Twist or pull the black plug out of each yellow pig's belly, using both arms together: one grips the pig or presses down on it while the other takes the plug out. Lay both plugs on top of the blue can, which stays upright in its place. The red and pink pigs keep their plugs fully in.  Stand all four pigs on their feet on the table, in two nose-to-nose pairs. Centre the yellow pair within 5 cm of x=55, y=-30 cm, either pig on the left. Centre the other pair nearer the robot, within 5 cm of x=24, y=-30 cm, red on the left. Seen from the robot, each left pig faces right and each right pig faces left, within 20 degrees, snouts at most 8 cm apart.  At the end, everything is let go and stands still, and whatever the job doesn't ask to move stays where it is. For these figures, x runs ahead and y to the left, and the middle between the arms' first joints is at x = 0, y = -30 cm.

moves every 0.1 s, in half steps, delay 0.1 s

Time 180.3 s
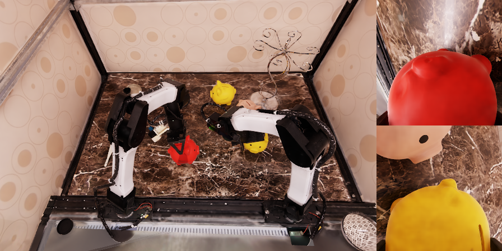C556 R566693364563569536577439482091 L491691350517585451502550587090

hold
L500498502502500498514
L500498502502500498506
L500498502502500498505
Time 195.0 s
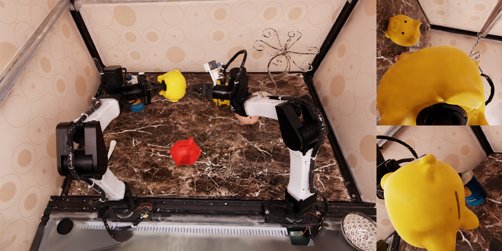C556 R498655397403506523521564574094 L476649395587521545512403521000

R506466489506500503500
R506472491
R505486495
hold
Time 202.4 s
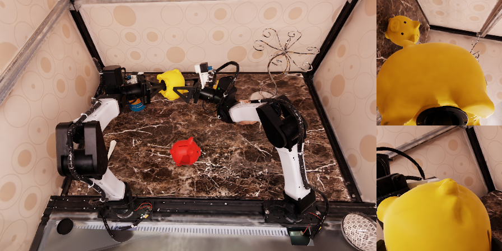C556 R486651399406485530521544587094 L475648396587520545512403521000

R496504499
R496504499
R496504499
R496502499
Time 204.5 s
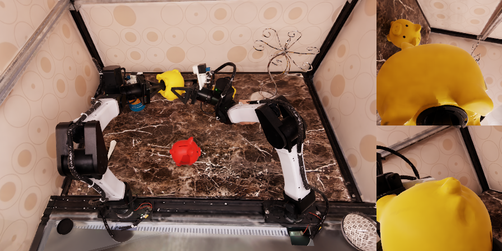C556 R485652400407487534526544586092 L475649396586521547512403522000

R502496498 L503498496
R500496498 L503498496
R500496498
hold
R500496498
hold
R500496498
hold
L500498498507502503500
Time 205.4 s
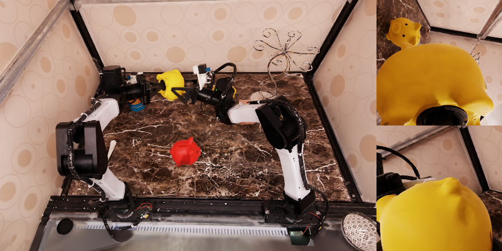C556 R485652400407487535526544586092 L475649396586521546512403522000

L498498498515504509500
L496498497528508516500
L494498497537510519500
R500496500 L494496497555514529500
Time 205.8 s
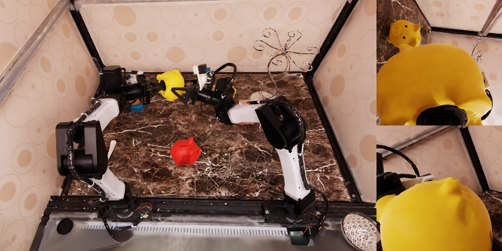C556 R485652400407487534526544586092 L475649396586521546516402514000

R500496500 L494496497568516536500
R500496502 L494496497583520543500
R500496502 L496496497591522546500
R500496502 L496496497596522549500
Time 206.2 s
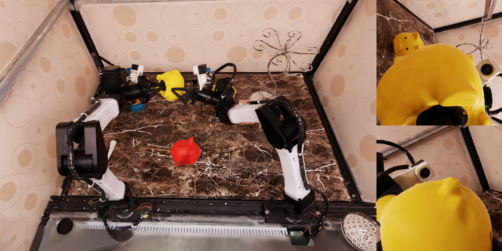C556 R485652399407487534525544586092 L475649396586521546533407481000

R500496502 L496496499598522550500
R500496502 L496496499600524550500
R500496502 L496496499602524552500
R500496502 L496496499600524550500
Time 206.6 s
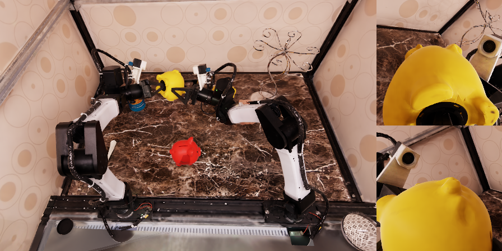C556 R485652399407487534525544586092 L475649396587521545547436440000

R500496502 L496496499596522549500
R500496502 L496496499581520542500
R500496502 L496496499570516536500
R500496502 L496496499546510523500
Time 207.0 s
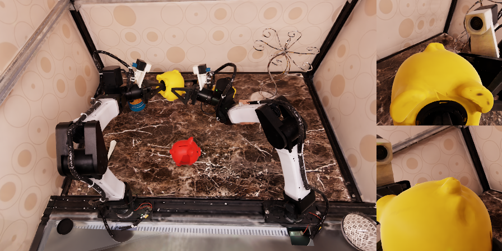C556 R485652399407487534525544586092 L475649396587521545549484414000

R500496502 L496496499528506514500
R500496502 L496496499515504507500
R500496502 L496496497507502503500
L496496499
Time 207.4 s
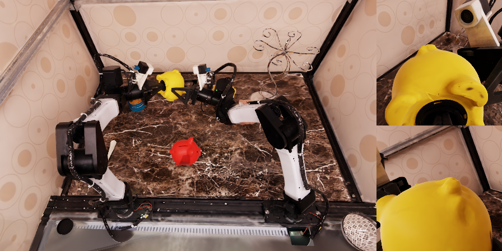C556 R485652399407487534525544586092 L475649396587521545547497412000

R500496502 L496496499
R500496502 L496496499
R500496502 L496496499
R500496502 L496496497513502507500
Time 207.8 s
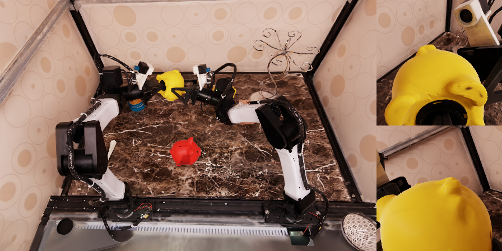C556 R485652399407487534525544586092 L475649396587521545547497412000

R500496502 L494496497524506513500
L494494497529506516500
L493494497529506516500
L493494495520504510500
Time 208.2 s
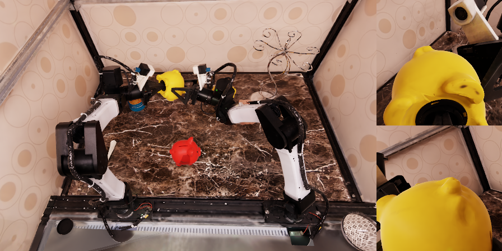C556 R485652399407487534525544586092 L475649396587521545544511411000

L491494494511502506500
L489494494
L489496494
L485496491
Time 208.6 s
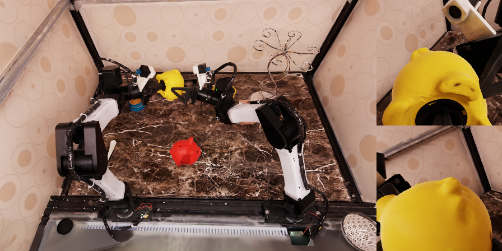C556 R484652399407486533524544587092 L474648396587520545542518411000

R502502502 L484496489
R503502505 L480494488
R505504505 L478494488
R507504507 L476492485
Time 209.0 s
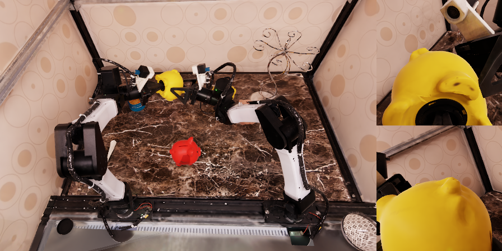C556 R484651398406486532524543587092 L474648395587520544541518411000

R508506510 L474492485
R510504510 L474490489
R510506512498506498490 L472490488
R509508514498506498490 L472490486
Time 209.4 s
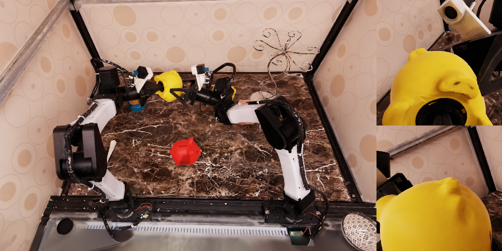C556 R483651397406486530522543588092 L473648393588520543540518410000

R511508514498508498490 L470488486
R509508514498506498490 L470486486
R509508514498506498490 L468484486
R511508516498508500490 L468484488
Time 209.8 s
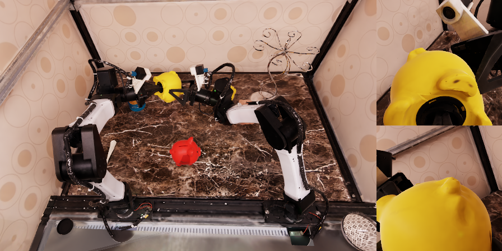C556 R483651397406486531522543588092 L471647391588520542539517410000

R506508509 L467484490
R497508495 L462484495500492502500
R494508489498494498490 L465484499502490502500
R494508489498494498490 L471482503502490502500
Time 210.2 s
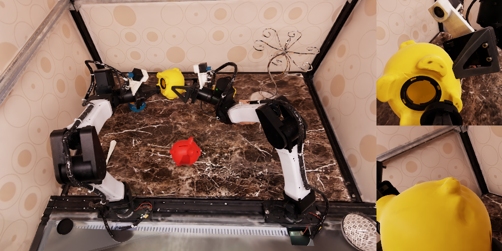C556 R485651400408485535526543586092 L470647389589520540538514409000

R496508491498494498490 L475482505504490503500
R496508491 L474484507503490505500
R495508493 L474484509503490505500
R497508495 L474484509503488505500
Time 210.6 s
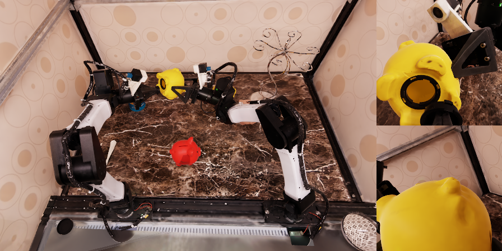C556 R485651400407485534525543587092 L470647388590520540537514408000

R499508496 L478486508504490503500
R498506498 L487492506502492502500
R498506500 L493500507500494502500
R498506500 L495504507
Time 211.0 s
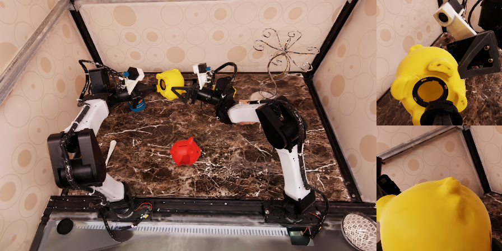C556 R485651399407486533525543587092 L467645388588520543540517410000

R498504500 L495504507
L497502506
hold
hold
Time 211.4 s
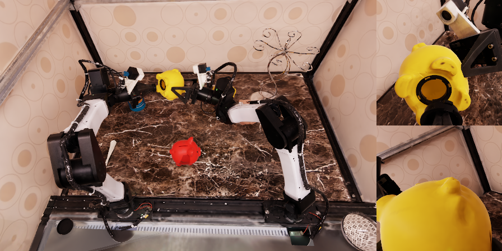C556 R485651400407486534525544587092 L466645389587521544541517411000

hold
hold
hold
hold
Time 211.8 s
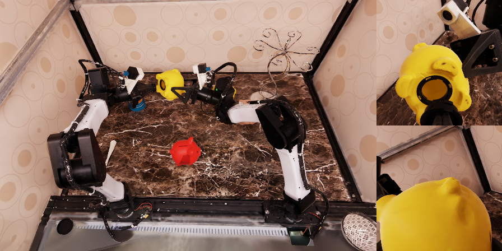C556 R484651399407486533524544587092 L466645389587521544542516411000

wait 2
R498512512506508489490 L500502500500500500540
R495524524510514478490 L500502500500500500540
R494540542521524457490 L495506515489494502540
R495546558531534443490 L488508532481486504540
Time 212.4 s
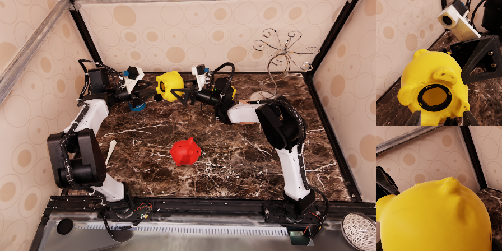C556 R484655400407492535529540587092 L466645389587521545542517411043

R502542565538536432490 L473518556462470509540
R509544567539536424490 L462532570445458512529
R520546563539534416490 L456546571432448513513
R529544563536532411490 L451558566426444516505
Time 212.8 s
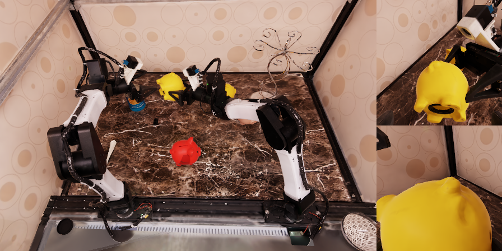C556 R483663408414514549551514585092 L462643399579530553553508416092

R536540558534530409490 L447566553423440518500
R543536553530528408490 L446570545423440520500
R548546548527526405490 L446572534424438522500
R550558544523522403490 L444572528426438524500
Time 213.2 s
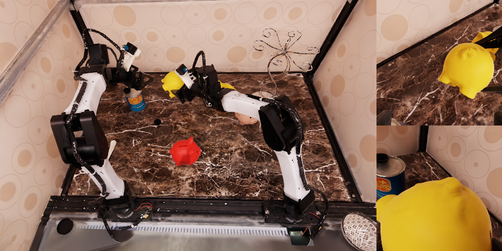C556 R486665416432536565560476576091 L454647411560553560575490434095

R551574541519518400490 L444576518428436527500
R552580537516516397490 L443578511430434527500
R550584534516512397490 L440582503431432529500
R547580532516510397490 L440584496433430532500
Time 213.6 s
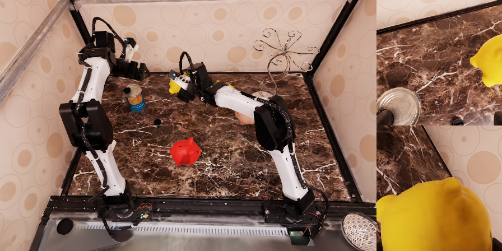C556 R491673422458553574547443568091 L447653419535575556592485463095

R544584527512506405490 L441580487441436531500
R542586523511506411490 L447574479450442529500
R538580515506504436490 L457562471459454525500
R531570510504504460460 L467546473468466520500
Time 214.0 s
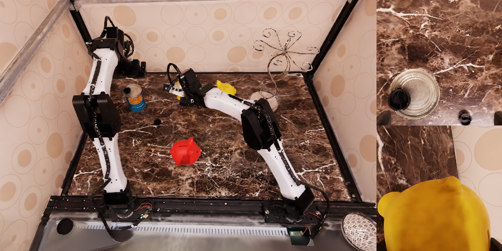C556 R495686425483561578517424563085 L440661422510589544599492494095

R523546509504504480460 L479532473477478514500
R517538507502504488460 L488524477484488511500
R516540503500504492460 L494522478486494508500
R514540501496504491465 L497520483489496506500
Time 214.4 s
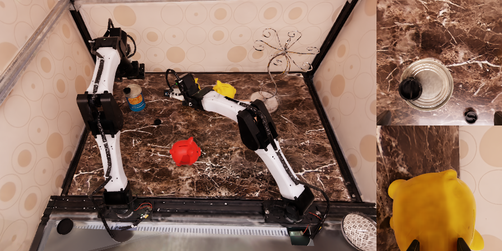C556 R496689426489559580510421560025 L437664421501593538600497506095

R515540499495504493484 L499518485489498504500
R514534501495504493500 L501518486489500504500
R514536501495504493500 L500516488491500504500
R512534500495504493500 L502512492493500503500
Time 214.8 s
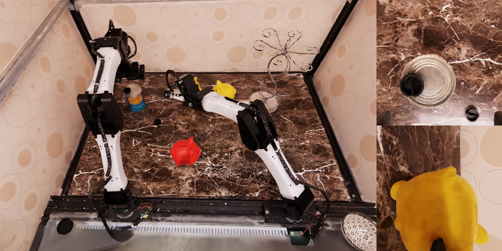C556 R497689426490559580510421560000 L436665420499594535600498507095

R512532500495504493500 L499506496
R510526500495502495500 L498504498
R508516500
R504502501
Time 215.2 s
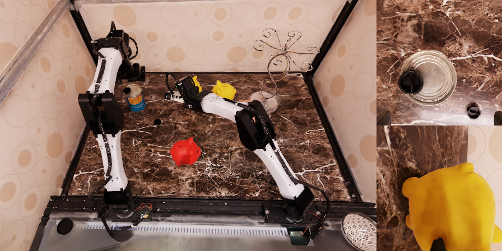C556 R498694425492561579508422562000 L436666419498594533600500507095

hold
R500496500
R500494502
R498494502
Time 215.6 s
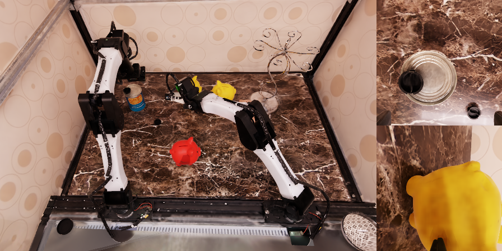C556 R498694425493562578507422562000 L436666419498594533600500507095

R498494502
R498494502
R498494502
R498494502
R498494502
R498494502
R498494502
R498494502
R498494502
R498494502
R498496500
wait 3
R499490494
R500484488
R505456464
R509430443
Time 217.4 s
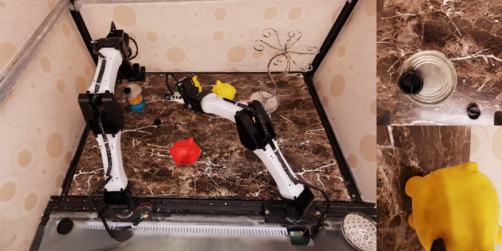C556 R498694425493562578508422562000 L436666419498594533600500507095

R540402420492516509500 L518510481494504501460
R562380410486530520500 L536520462488508500460
R610402417473552525540 L564540425475514501472
R651440427462568525540 L585536398471520503493
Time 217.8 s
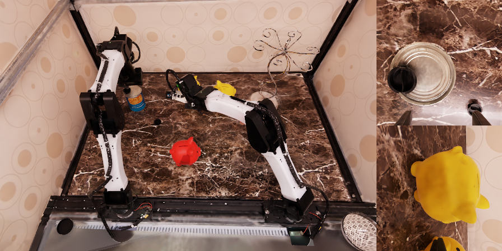C556 R503678413494566575520427565013 L441675414499598522600500504052

R677488430453578521540 L587546401473524503500
R695516430448584518540 L580562416475526503500
R695520422450586517540 L556574444480522500500
R684512412454588517530 L544578464486520499500
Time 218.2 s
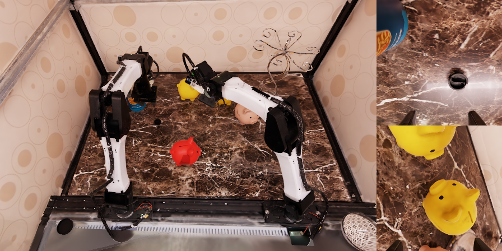C556 R530676408512580559555445563081 L456688398499600503599501489049

R654502412460578515514 L528560483492516498500
R631496415467570512505 L520548492494514499500
R594498427474554507500 L513528498496510497500
R569498438479540504500 L511514496496508497500
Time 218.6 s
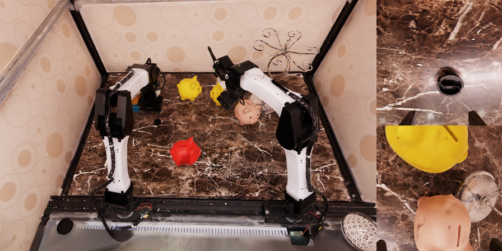C556 R551676401523588540578458547094 L457696396499600500599501484049

R538496450485522501500 L507504495496506497500
R524494462490512500500 L505502493
R514490470494506499500 L504502491
R513490476 L504502491
